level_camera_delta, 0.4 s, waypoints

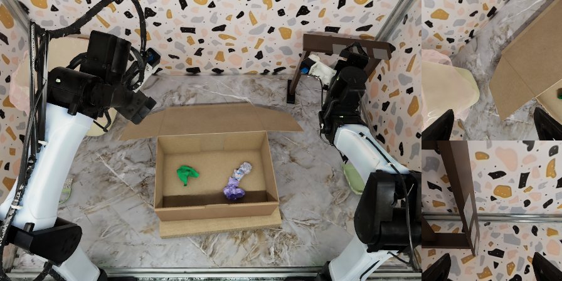R 383 561 571, 41 2 91, 0 -100 2, 88. L -192 531 423, 4 80 60, 75 38 -55, 85. Camera 850, 0 87 48, 100 0 0

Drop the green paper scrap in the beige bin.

R500500500500500500501 L622590404459529510501
